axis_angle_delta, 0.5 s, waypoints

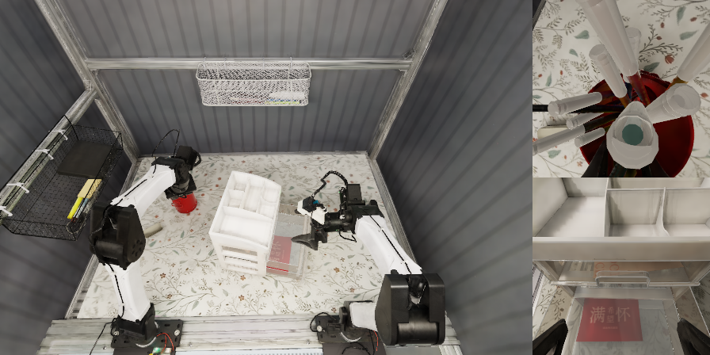R 259 -156 185, 17 88 -44, 98 -20 -2, 96. L 443 271 120, 31 33 -89, 48 -86 -16, 30. Camera -118 -56 886, 63 -1 -77, -2 -100 -1

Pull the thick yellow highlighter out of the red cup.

right position: -0.5 -1.2 0.9; rotation: -0.25 0.82 -0.51 12.6; gripper: 9.7
left position: -0.1 0.0 0.0; rotation: 0.14 0.47 -0.87 0.5; gripper: 0.0
